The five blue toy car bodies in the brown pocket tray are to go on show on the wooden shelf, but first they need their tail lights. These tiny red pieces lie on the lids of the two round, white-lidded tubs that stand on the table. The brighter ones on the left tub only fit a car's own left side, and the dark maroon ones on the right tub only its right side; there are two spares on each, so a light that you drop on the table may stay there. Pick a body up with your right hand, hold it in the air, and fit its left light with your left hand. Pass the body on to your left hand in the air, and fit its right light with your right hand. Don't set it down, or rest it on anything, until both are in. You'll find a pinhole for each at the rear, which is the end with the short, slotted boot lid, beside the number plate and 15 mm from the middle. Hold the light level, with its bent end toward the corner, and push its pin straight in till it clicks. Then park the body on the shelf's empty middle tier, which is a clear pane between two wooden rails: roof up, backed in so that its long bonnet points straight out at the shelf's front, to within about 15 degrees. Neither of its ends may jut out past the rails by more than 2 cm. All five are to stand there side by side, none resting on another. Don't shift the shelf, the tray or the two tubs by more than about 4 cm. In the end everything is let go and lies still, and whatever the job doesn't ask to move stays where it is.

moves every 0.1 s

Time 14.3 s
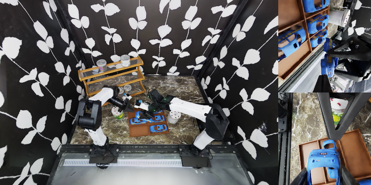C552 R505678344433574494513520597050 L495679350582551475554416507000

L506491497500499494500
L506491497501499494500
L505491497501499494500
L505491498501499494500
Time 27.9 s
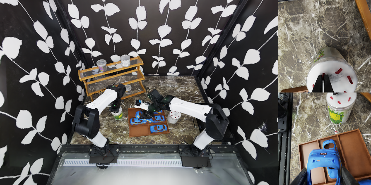C552 R505678344433574494513520597050 L456690354476597499509503599002

L502500501
L502500500
L502500500501500499507
L502496501502501498500
L502492501504501497500
L502491501504501497500
L502489501505501497500
L503489501504501497500
L503489501504501497500
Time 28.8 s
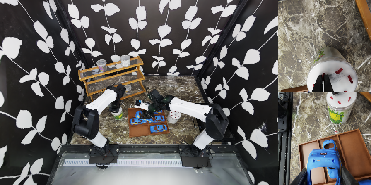C552 R505678344433574494513520597050 L456690354476597500509502600002

L502489502504501498500
L502489502504501498500
L502489502504501498500
L502489502504501498500
L501490502504501498500
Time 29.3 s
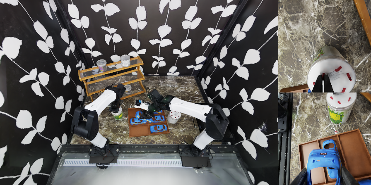C552 R505678344433574494513520597050 L456688354477597502509500600002

L501493502
L501496501
L501498501
hold
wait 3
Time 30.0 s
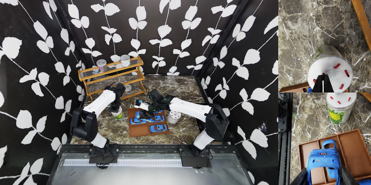C552 R505678344433574494513520597050 L456687354478598504510498599002

hold
hold
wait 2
L499498498498500501500
L498496495
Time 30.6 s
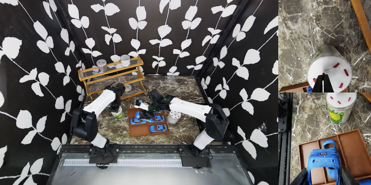C552 R505678344433574494513520597050 L456687354478598504510499599002

L507491494494511495500
L516488493491522488500
L527488493489538478500
L534492490487549470500
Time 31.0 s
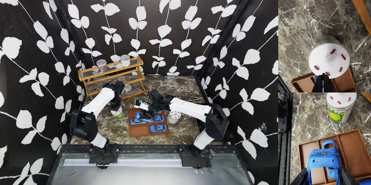C552 R505678344433574494513520597050 L461683354491600501532502595002

L538494488490556464500
L541493488494559460500
L543490490500558457500
L544487491505557454500
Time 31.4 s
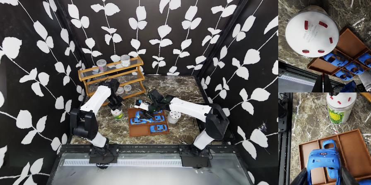C552 R505678344433574494513520597050 L470681353525596491575487565002

L545482491511553449500
L544478491516550445500
L544473494520541440500
L543471496523533436500
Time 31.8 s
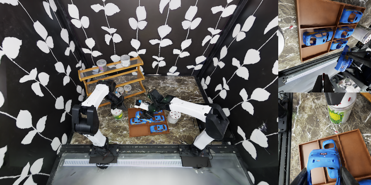C552 R505678344433574494513520597050 L482676352562576481578441523002

L540485497516520449500
L537500496509510463500
L532506496504504477500
L528507496502502485500
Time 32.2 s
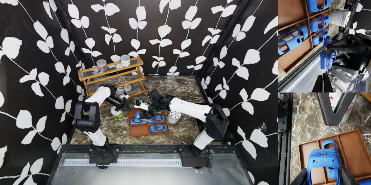C552 R505678344433574494513520597050 L492676350581554477557418507002

L521504499501501490500
L514503500500500493500
L509501501499499494500
L507501500498499495500
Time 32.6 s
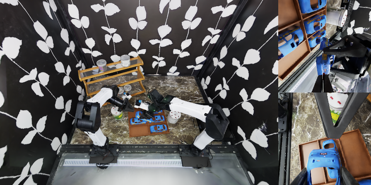C552 R505678344433574494513520597050 L495676350583552477554416505002

L506501499498499495500
L505501498498499496500
L505501498497499496500
L505501498497499496500
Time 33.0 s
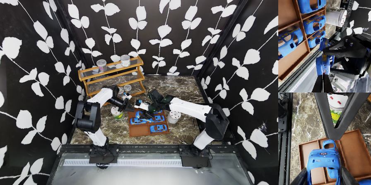C552 R505678344433574494513520597050 L496677350583550477553415505002

L504500499498499496500
L503500500
hold
hold
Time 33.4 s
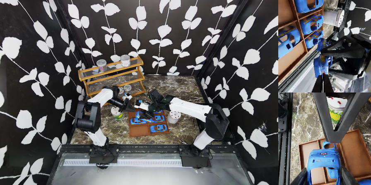C552 R505678344433574494513520597050 L497676350585548477550414507002

hold
hold
L499502499
L499502499
hold
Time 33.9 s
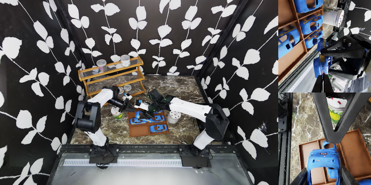C552 R505678344433574494513520597050 L497676350585547477550414507002

hold
hold
R500499500
L498501500499500501500
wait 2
R498497501501500502490 L500499500
R495495502501500503490 L501498501500500500500
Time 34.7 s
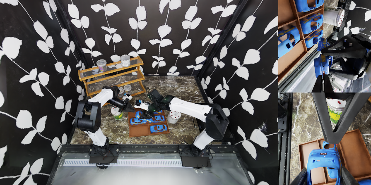C552 R505678344433574494513520597050 L497677349585547477550414508002

R492492503502500505490 L502497502500499499500
R489489505503500507490 L504496503500499498500
R488487506503500508490 L504496503
R488487506503500509490 L504497504501499499500
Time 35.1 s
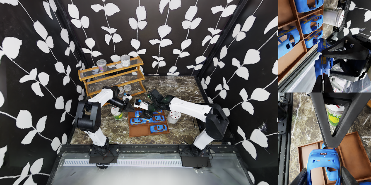C552 R504677345432573495513519597050 L497677350585547477550414508002

R488487505502500508490 L504498503
R489488505503500508490 L504498502
R490490505503500506490 L503499501
R492493505502500505490 L503500500501501501500
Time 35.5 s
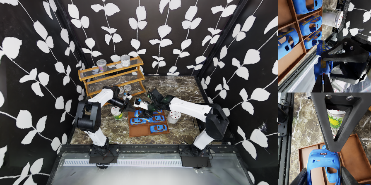C552 R503676345430571495513519597050 L497677350586546478549413508002

R494494504502500504490 L502500500
R494494504502500504490 L502500500
R494494504502500504490
R494494504502500504490
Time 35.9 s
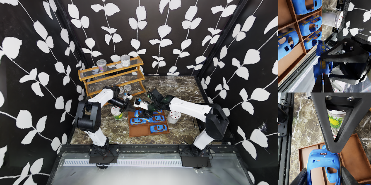C552 R503676345430571495513519597050 L498677350586546478549413507002

R494494504502500504490
R493494504502500504490
R494494504502500504490
R494494504502500504490
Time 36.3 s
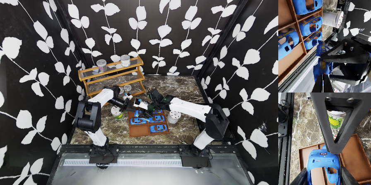C552 R503676345430571495513520597050 L498677351585547478549413507002

R494494504502500504490
R495495503502500503490
R496495502502500503490
R496495502502500503490
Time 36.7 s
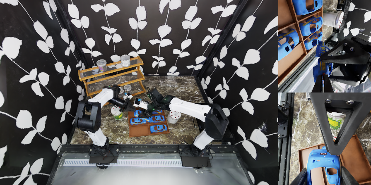C552 R503676345429571495513520597050 L498677351585547478550414507002

R497495503502500502490
R497495503
R497495502
R497495502
R497495503
R498496503
R498496503
R498496503
R496494503502500503490 L500501500500500501500
R495493504502500503490 L501502500
R494492504503500504490 L501503500500500502500
R493491505503500505490 L501503500
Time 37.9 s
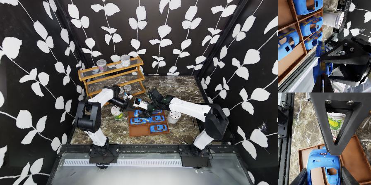C552 R503676345429570496513520597050 L498677351585548478550414508002

R493491505503500505490 L500503500
R493491505503500505490 L500503500
R493492504503500504490 L500503500
R493492505503500504490 L500503500
R496495504502500502490 L501503500
R499498503502500501490 L501503499
R499498503 L501503499
R499498503 L501502499
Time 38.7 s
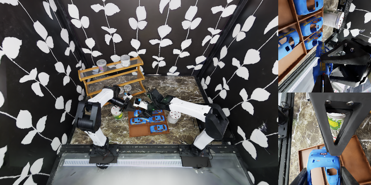C552 R503676345429570496514520597050 L498677351585548478550414508002

R498498502 L501502499
R498498502 L501502499
R498498502 L501503499
R499498502 L501503499
R499498502 L501502499
R499498502 L501503499
R499498502 L501503499
R499498502 L501502499
R499498502 L501502499
R499498502 L501502499
R499498502 L501502499
R499499501 L501503499501501502514
R500500501501500500490 L501503499501501502511
R501500501501500499490 L500504498501501502506
R502501500500500498490 L498506498501501503500
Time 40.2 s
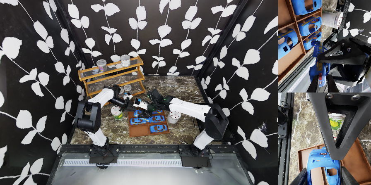C552 R502676345429570496514519597050 L498676351585547478550414508013

R506504498500500496490 L496507498500501504500
R510507496499500494490 L495507497500501504500
R510507496498500494490 L494507496500501504504
R510506495498500494490 L494506496499501503500
R510506495498500494490 L494506496499501503500
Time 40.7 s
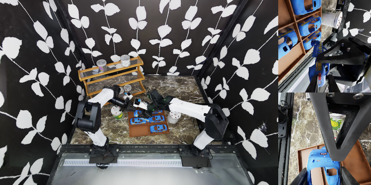C552 R502676345429571496513518597050 L498676351586547478549413507016

R510506495497500494490 L494506497499501503500
R510506495497500494490 L494507497499500504500
R510506495497500494490 L494507497499500504500
R510506496497500494490 L494507497499500504500
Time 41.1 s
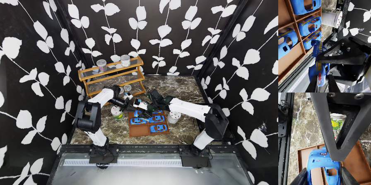C552 R502676345429571496512518598050 L498676351586547478549413507016

R510506496497501495490 L494506497499500503500
R510506496496501495490 L495506498499500503500
R510506496496501495490 L495506498498500503500
R509506496496501495490 L495506498498500503500
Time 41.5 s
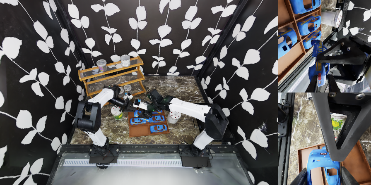C552 R502676345430571495511518598050 L498675350586546477549413506016

R509506497496502495490 L496506498498500503500
R509507497497502495490 L496506499499500504500
R509507498497502496490 L496507499499500504500
R508507498498502496490 L496507500499499504500
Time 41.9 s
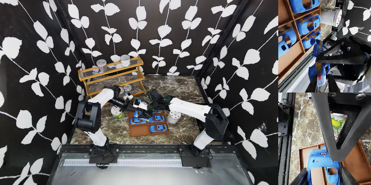C552 R503676344430571495511518598050 L499675350586546477549413507016

R507507498498501496490 L496507500499499504500
R507506498498501497490 L495507500499499504500
R506505499498501497490 L496506501499499504500
R501503494 L501495506501498498500
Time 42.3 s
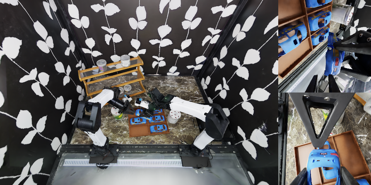C552 R505677347432574498516517597050 L496680347580554474557418509016

R497503488497497500490 L505489509503498494500
R497502489498497500490 L506488509503498493500
R497502490498497501490 L506489509503498493500
R498502492498498501490 L506489508503499493500
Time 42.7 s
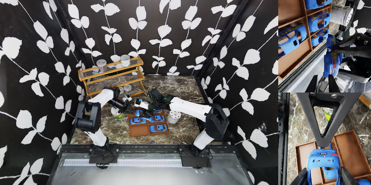C552 R505677346433574497515518597050 L496679348581553475556417509016

R499502494 L505490507502499494500
R500503495 L504494504501499496500
R500503496 L502498501
R500503498
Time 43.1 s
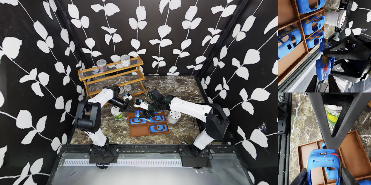C552 R505677345432573495514519597050 L497677350584549477552415507016

R500502499
L500502498
L499502498
L499502498
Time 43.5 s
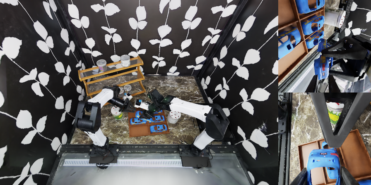C552 R505678345432574495514520597050 L497677350584549477552415507016

R499499502 L499502498
L499502498
L499502498
L499502498
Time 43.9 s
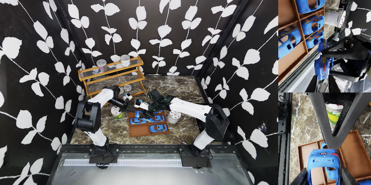C552 R505678345432573495514520597050 L497677350584549477552415508016

hold
hold
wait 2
L497499497500502501500
L495498495499503501500
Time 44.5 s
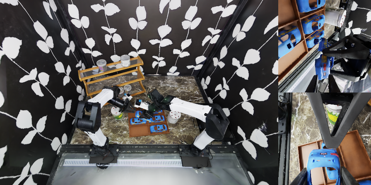C552 R505678345432573495514520597050 L497677349584549476552415508016

R500500500500500499490 L487494496499503501500
R501501500499501499490 L481491500500503502500
R509505502486514494490 L480490508509505506500
R518508503474526490490 L482492512517509510500
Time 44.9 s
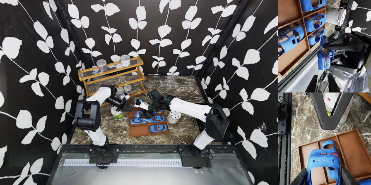C552 R506678344433574494519524595050 L492675350583551477553416506016

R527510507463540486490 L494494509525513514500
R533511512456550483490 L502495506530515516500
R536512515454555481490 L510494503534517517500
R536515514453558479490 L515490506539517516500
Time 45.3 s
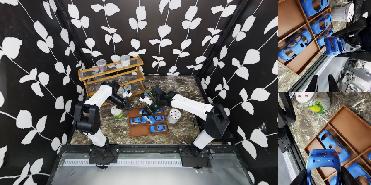C552 R514678350439579494559551563050 L493673350572567479563426477016

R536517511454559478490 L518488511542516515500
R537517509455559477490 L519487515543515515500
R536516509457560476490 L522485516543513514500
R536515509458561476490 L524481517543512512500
